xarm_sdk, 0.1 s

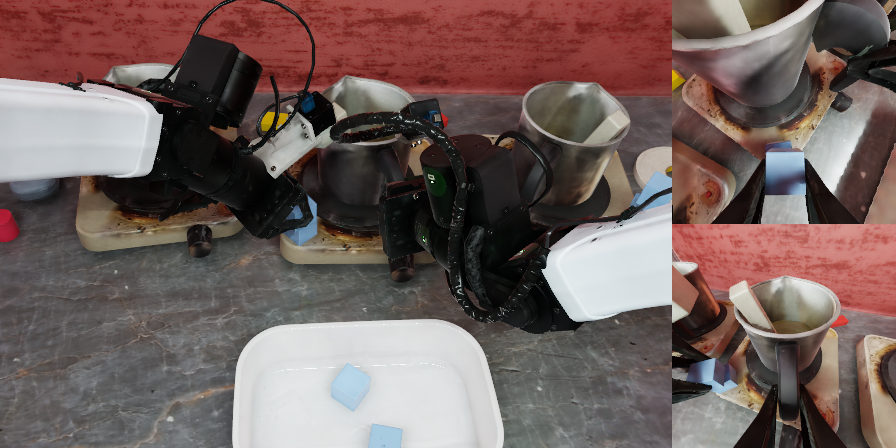R 395 -50 121, 86 30 -42, 33 -95 0, 17. L 391 66 95, 37 -50 -78, -80 -60 1, 29. Camera -85 29 599, 67 -2 -74, 0 -100 2
right.set_servo_cartesian([395.5, -49.8, 121.3, 179.8, -65.5, 19.2])
right.set_gripper_position(163)
left.set_servo_cartesian([391.1, 65.5, 94.8, 179.3, -38.3, -52.6])
left.set_gripper_position(274)

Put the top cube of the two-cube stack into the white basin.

right.set_servo_cartesian([395.5, -49.9, 121.3, 179.7, -65.5, 19.2])
right.set_gripper_position(0)
left.set_servo_cartesian([353.9, 60.7, 132.9, 180.8, -39.6, -60.3])
left.set_gripper_position(131)
